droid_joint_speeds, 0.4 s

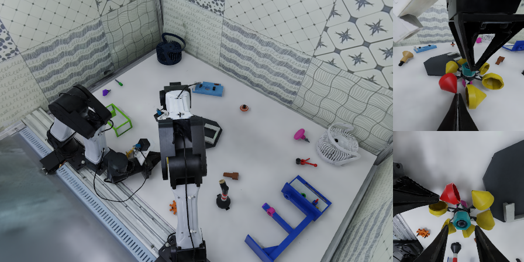R joints 47 114 91 -67 1 -39, 257 -27 83, -1 -1 -100, 100 -7 -1, 43. L joints -80 124 22 83 -61 -15, 202 15 40, 94 -28 -20, -29 -96 0, 0. Camera -112 -423 856, 46 40 -79, 66 -75 0

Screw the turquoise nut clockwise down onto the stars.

[0.02, 0.01, -0.02, 0.02, 0.02, 0.71, 0.50, 0.00, 0.00, 0.00, 0.00, 0.00, 0.00, 1.00]
